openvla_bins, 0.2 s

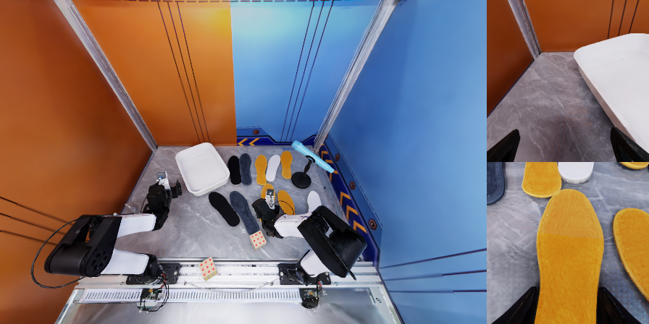R 127 234 818, 12 -11 99, 99 9 -11, 60. L -392 110 801, -27 -48 83, 96 -9 26, 92. Camera 788, -1 -65 -76

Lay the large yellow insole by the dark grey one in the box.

129 128 128 128 128 128 143 128 128 128 128 128 128 255
